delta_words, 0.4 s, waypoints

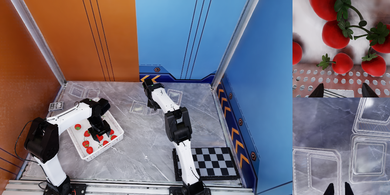R 70 843 620, 23 93 29, 96 -18 -20, 16. L -247 840 403, 11 97 -22, 79 5 61, 53. Camera 920, -1 77 64, 100 1 0

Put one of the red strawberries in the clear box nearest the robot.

R right 0 tipaway 0 close 14 L right 5 down 46 near 10 tipaway 0 close 1
